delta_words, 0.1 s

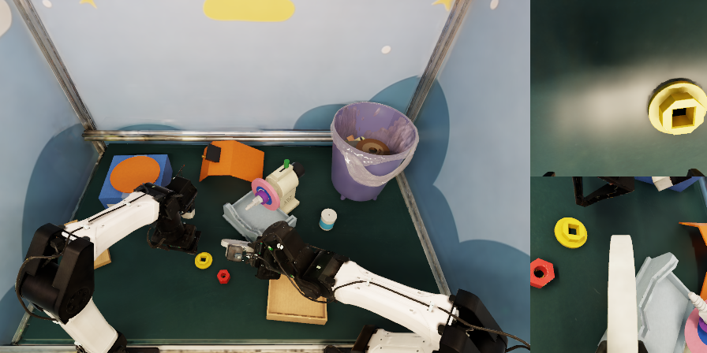R -21 719 363, -58 62 53, 16 -55 82, 12. L -226 808 408, 4 100 0, 98 -4 -19, 75. Camera 882, 1 76 64, 100 -2 0

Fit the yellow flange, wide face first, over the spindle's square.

R left 10 up 4 away 22 tipnear 9 cw 11 tipleft 9 close 12 L left 9 down 3 away 1 ccw 1 tipleft 2 open 1
